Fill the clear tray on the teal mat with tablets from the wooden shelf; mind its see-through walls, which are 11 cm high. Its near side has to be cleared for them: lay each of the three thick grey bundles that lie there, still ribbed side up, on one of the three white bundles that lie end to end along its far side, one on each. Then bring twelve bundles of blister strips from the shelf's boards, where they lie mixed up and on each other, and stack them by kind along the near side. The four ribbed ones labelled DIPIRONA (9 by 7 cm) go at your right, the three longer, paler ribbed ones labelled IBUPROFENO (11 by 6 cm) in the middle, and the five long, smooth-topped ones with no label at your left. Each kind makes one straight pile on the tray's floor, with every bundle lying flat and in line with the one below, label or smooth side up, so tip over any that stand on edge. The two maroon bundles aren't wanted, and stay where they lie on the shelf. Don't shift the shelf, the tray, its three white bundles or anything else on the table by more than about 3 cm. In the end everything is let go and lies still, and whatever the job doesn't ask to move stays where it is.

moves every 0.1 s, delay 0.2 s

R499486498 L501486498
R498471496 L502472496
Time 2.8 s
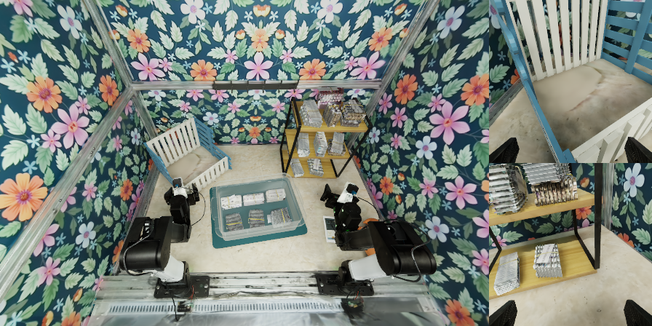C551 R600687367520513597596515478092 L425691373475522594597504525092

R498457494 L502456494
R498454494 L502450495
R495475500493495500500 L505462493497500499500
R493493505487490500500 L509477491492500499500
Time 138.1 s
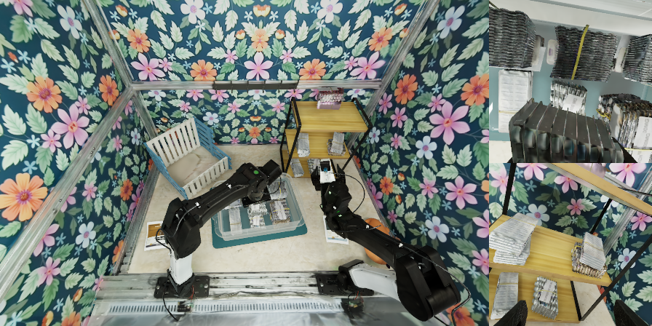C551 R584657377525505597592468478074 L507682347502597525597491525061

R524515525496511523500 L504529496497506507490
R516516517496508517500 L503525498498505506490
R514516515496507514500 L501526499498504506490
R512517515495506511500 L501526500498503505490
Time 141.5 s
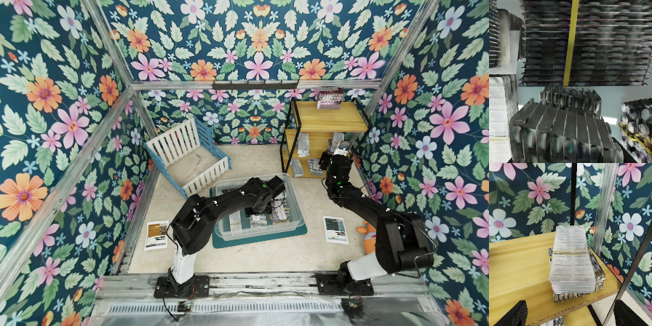C551 R599661396538518591592500462074 L509701345496598521599501516061

R506494522504498500500 L502506502
R505492520504498500500 L503503503
R505494517503499500500 L503502502
R503496513 L502501502
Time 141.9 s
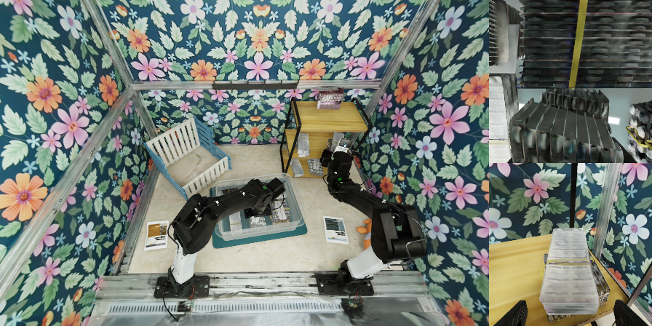C551 R602662402537518591593499462074 L509703345495598521599502516061

R503496511 L502502502
R503497510 L502501501
R503498510
R503499508
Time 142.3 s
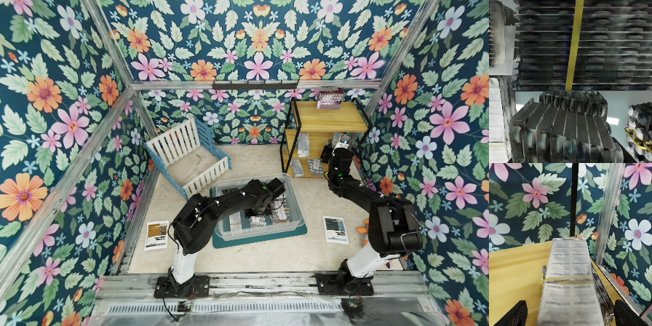C551 R603661406537517591593500462074 L509704345496598521599501516061

R502501505502499500487
R501502502502499500487
R501501502502500500492 L500500500500500500514
R500501501 L500500500500500500512
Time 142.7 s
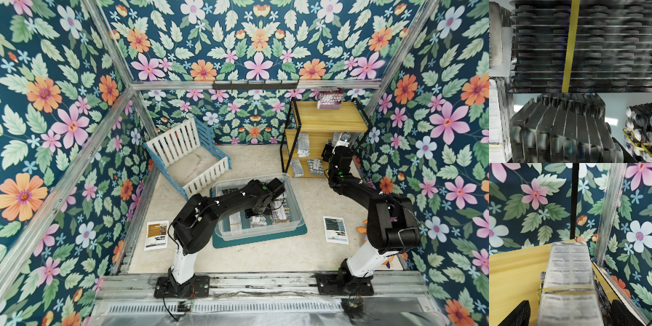C551 R604662408537517591593500463062 L509704345496598521599500516061

L500500500500500500509
hold
hold
hold
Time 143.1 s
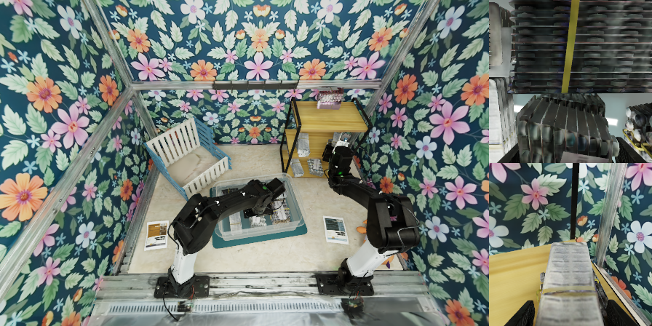C551 R604662408537517592593500463062 L509704345496598522599500516072

R499502500
R500503499
R499503499
R499503499
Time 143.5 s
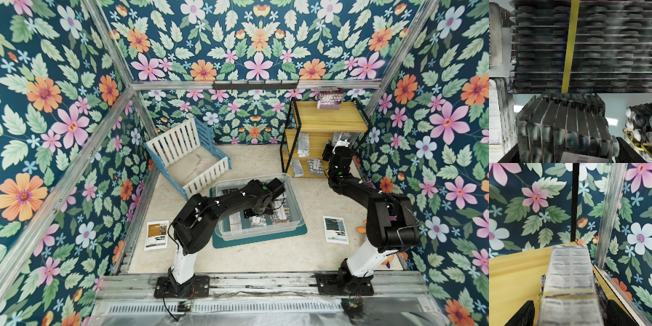C551 R604661408537515592593500463062 L509704345496598522599500516072

R499503499
R500503499
R500503499
R500502499
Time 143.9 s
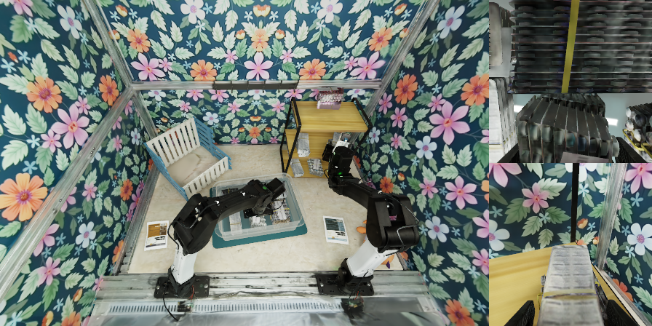C551 R604661408537515592593501463062 L509704345496598522599500516072

hold
hold
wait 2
R500501500499500500466 L499485500
R501501500499500500466 L499470499
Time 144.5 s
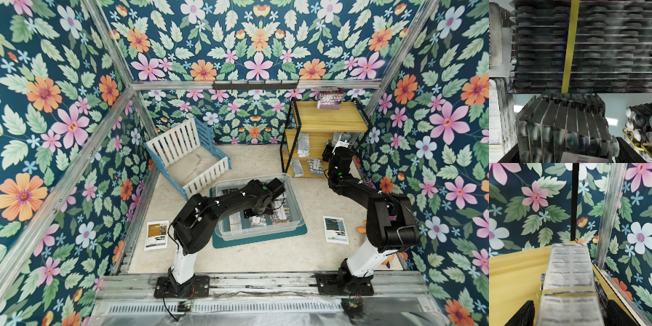C551 R604662408537515592593500463062 L509704345496598522599500516072

R500501500499500500482 L500464500
R500500500499500500487 L500455500
R500500500499500500487 L497452498
R500500500500500500487 L496460497
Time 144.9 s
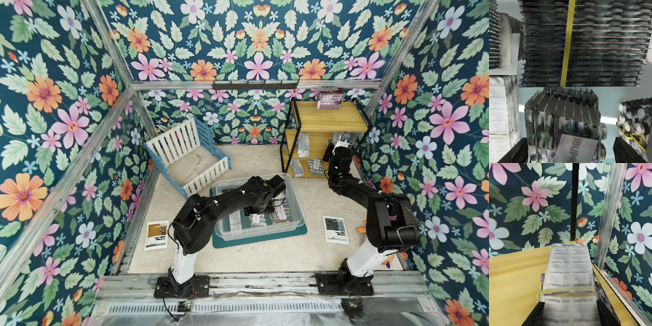C551 R604662408537515592593500463042 L510697346496598522599500516072

L494461498501498498500
L490461498500497497500
R500491499 L490454501502496494500
R499483498 L492450502503495492500
